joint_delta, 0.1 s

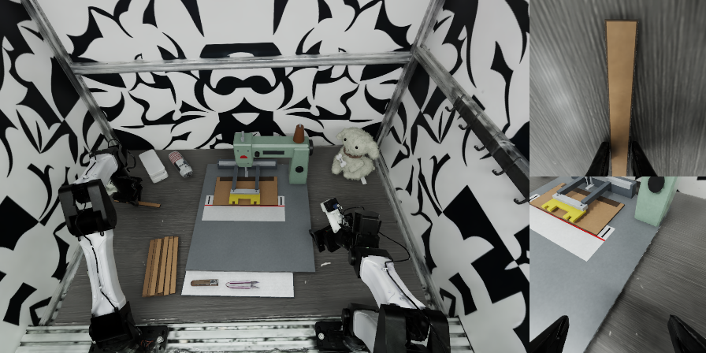R joints -8 61 22 -2 -29 -22, 295 -261 105, 71 39 -59, 48 -88 0, 89. L joints 16 144 124 -68 0 -66, 472 425 13, 0 0 -100, 98 -18 0, 17. Camera -132 -77 875, 64 0 -77, -2 -100 -2

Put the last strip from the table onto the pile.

R500500500500500500501 L501501493501503501492
